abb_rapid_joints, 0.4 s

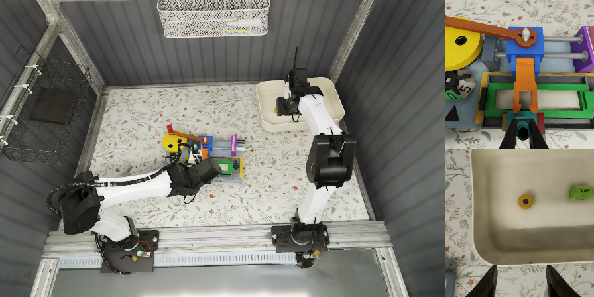R joints 1 104 89 -45 0 0, 457 -296 154, 49 1 -87, 1 -100 -1, 52. L joints -64 85 54 -31 -38 -51, 236 48 116, 70 -6 -71, -8 -100 0, 11. Camera -182 -48 959, 50 1 -86, -3 -100 -3
T_ROB_R: MoveAbsJ [0.8,104.3,88.9,-44.9,0.1,0.3], vmax, fine, tool0;
T_ROB_R: g_MoveTo 52.2;
T_ROB_L: MoveAbsJ [-64.4,85.3,53.8,-31.4,-37.8,-50.6], vmax, fine, tool0;
T_ROB_L: g_MoveTo 11.3;

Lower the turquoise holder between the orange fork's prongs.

T_ROB_R: g_MoveTo 52.8;
T_ROB_L: MoveAbsJ [-62.2,86.6,55.1,-29.4,-36.6,-47.1], vmax, fine, tool0;
T_ROB_L: g_MoveTo 0.0;
